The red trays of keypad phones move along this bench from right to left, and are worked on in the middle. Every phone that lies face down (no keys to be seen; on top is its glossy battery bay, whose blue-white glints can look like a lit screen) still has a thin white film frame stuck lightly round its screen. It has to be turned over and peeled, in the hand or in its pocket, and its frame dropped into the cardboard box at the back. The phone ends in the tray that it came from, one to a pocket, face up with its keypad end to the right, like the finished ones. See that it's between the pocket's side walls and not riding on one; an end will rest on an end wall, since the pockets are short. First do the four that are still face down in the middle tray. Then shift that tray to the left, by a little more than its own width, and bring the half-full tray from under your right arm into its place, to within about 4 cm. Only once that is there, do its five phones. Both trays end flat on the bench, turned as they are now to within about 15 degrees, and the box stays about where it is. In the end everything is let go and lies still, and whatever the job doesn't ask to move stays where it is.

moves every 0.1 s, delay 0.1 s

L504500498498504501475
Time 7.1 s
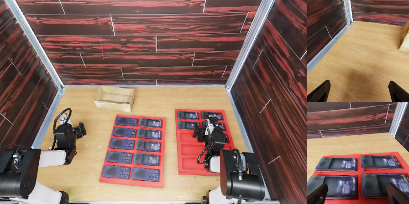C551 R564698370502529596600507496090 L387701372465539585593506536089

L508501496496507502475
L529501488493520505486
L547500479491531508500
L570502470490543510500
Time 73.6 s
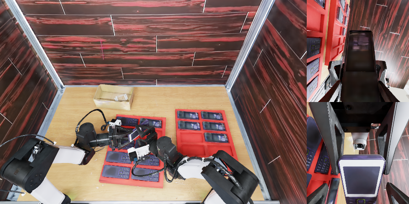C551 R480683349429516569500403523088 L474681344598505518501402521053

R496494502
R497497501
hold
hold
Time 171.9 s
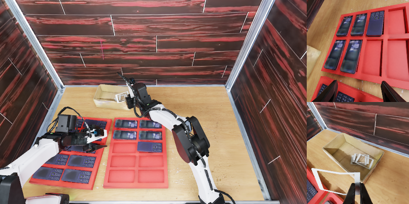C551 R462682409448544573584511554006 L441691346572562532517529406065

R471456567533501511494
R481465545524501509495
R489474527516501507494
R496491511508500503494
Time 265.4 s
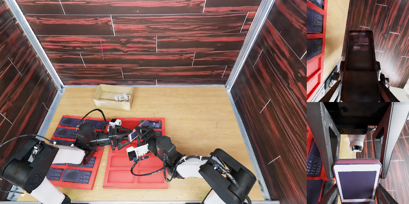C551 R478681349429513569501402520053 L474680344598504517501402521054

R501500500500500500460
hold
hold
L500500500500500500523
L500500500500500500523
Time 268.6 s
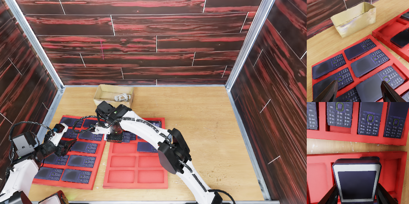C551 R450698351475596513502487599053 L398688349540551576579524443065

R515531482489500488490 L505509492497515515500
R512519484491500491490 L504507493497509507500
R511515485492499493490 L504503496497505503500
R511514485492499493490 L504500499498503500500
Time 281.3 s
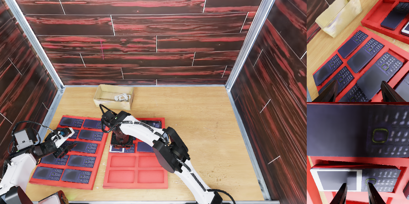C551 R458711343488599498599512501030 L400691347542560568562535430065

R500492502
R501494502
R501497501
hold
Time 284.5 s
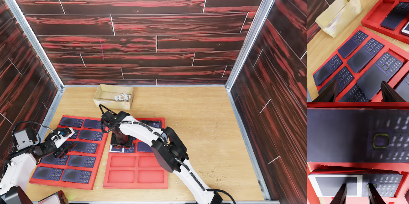C551 R458713344489599499599511500021 L400691347542560568562535430065

R502508498499500499488
R501508498499500499494
R502508498499500499494
R501507498499500499494
R501507498
R501507498
R501503497
R500498497500499500494
R498489496502499502494
R496480496503499504494
R495472495504498506494
R496465495505498507494
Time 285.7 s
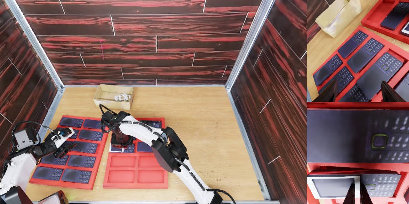C551 R458713344490599499599510500006 L400691347542560568562535430065

R496459496506499508494
R494452497507499509494
R494439498509499512494
R495430497510498514494
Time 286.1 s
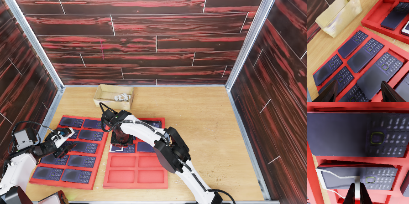C551 R458708344486599501599514500006 L400691347542560568562535430065

R495418501515496518494
R496412505519494521494
R495417525527490524494
R493423545535487525494
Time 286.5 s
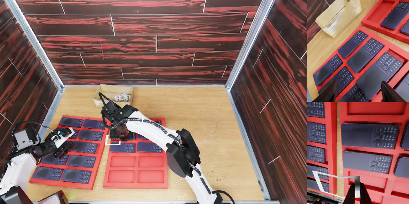C551 R457689345472595512596527505006 L400691347542560568562535430065

R491441569541485522494
R490454586546486519494
R487463592549486515494
R484464592552486512494
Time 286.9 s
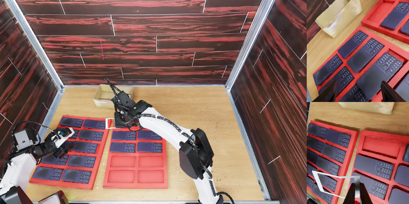C551 R458680364455582536589538525006 L400691347542560568562535430065

R481463593554487509494
R481468594555488505494
R484470593554492503494
R487465592554494502494
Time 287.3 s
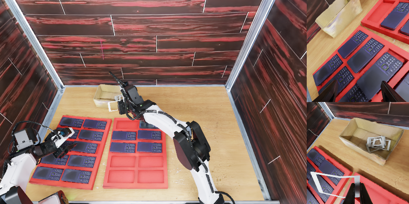C551 R456681392447559561583526549006 L400691347542560568562535430065

R487454590550498505494
R488444587545501509494
R490445569536502510494
R493453551528502510494
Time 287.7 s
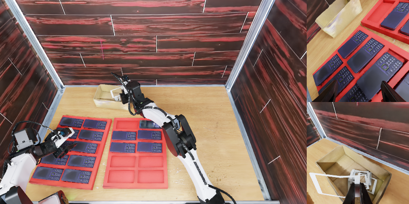C551 R454683421446532578583506555006 L400691347542560568562535430065

R495473525517500506494
R495487510510499503494
R496500501505499501494
R496504500503499500494
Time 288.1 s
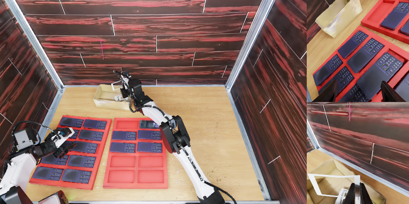C551 R453684431447522582584502554006 L400691347542560568562535430065

R496502499503499501494
R496500499503499501494
R496493499504499502494
R496488499505499502494
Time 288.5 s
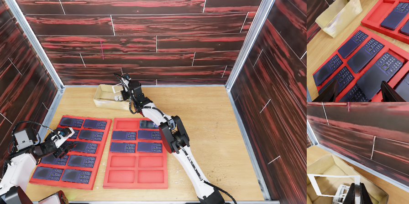C551 R453689431447525581584502554006 L400691347542560568562535430065

R496485499505499502494
R496485499506499502494
R496485499506499502494
R496485499506499502494
R496486499505499502494
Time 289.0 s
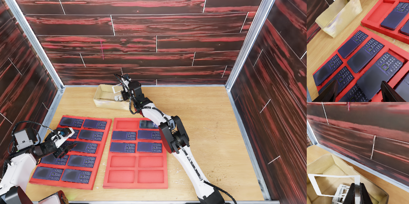C551 R453689432447524581584501554006 L400691347542560568562535430065

R498488499504499502494
R499490499502499502494
R499492499
R499491499
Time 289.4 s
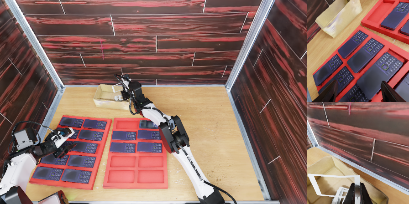C551 R453688432447521582584501554006 L400691347542560568562535430065

R499491499
R499491499
R499492499
R499492499
R500492500
R500492499
R500492500
R500492499
R500493500
R500493500
R500494500
R500495500
R500496500
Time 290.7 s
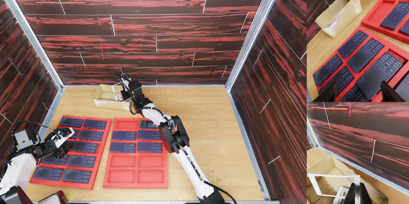C551 R453687432446521582584501555006 L400691347542560568562535430065

R500498500
hold
hold
hold
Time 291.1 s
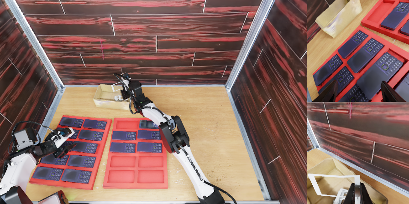C551 R453686432446520582584501555006 L400691347542560568562535430065

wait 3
R500500500500500500540
R500500500500500500540
R500500500500500500540
R500500500500500500540
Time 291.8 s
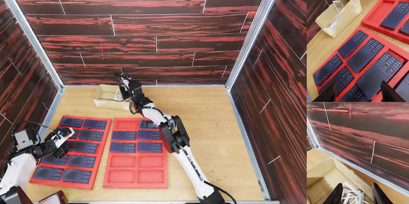C551 R453686432446520582584501555047 L400691347542560568562535430065

R500500500500500500538
R500500500500500500519
hold
hold
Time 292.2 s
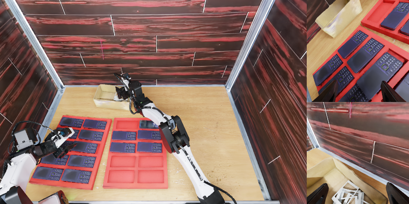C551 R453686432446520582584501555088 L400691347542560568562535430065

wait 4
R500498500
R500497500
R501485500502500501500 L500500501
R501474499504500502500 L501500501
R511471491502501501500 L513502506496505498500
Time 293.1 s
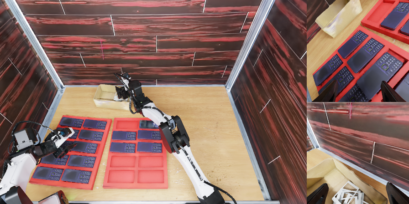C551 R453685432446520582584501555088 L400691347542560568562535430065

R520471484499501499500 L524504510493509496500
R540484469493503495500 L545508520488517495500
R556496460489504493500 L559509527485521494500
R570510453487506492500 L572512532483523495500
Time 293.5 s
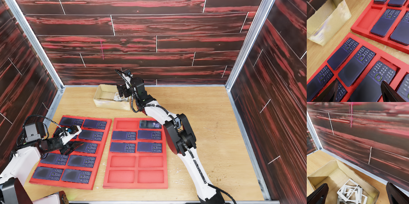C551 R459675424447524581584501554088 L411693351554563555551527419065

R575516452488507492500 L574514533483522496500
R574522450488507493500 L574514533485519498500
R572524449489507494500 L574514534487517500500
R571524449491508495500 L575515533489515501500
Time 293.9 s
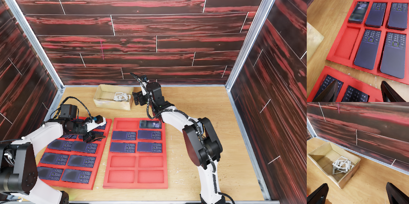C551 R484674406455536582588501548088 L438698362569567526525512404065

R571523448492508496500 L575516533490513501500
R572522448493509497500 L574517533492511501500
R571521448494510497500 L573518532494509501500
R571521448496512498500 L561517527496507501500
